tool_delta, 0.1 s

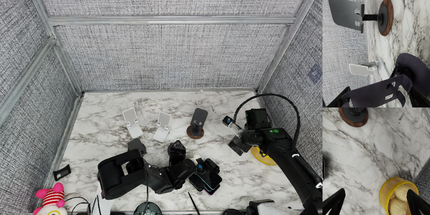R 335 727 438, -1 86 52, 68 -37 64, 92. L 73 821 433, 11 32 94, -2 95 -32, 83. Camera 896, 0 77 64, 100 1 0

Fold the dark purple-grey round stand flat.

R500500500500500500501 L491528497482500508483
